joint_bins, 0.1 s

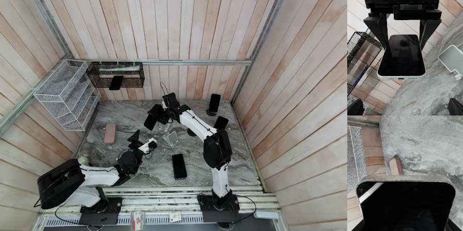R joints 33 114 102 -30 -24 59, 429 46 216, 35 72 -60, -12 -60 -79, 71. L joints -52 82 19 64 -41 53, 300 90 197, 98 -22 2, -12 -60 -79, 93. Camera -128 -63 888, 64 -1 -77, -2 -100 0

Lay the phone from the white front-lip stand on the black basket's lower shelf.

128 128 128 128 128 128 83 128 128 128 128 128 128 254
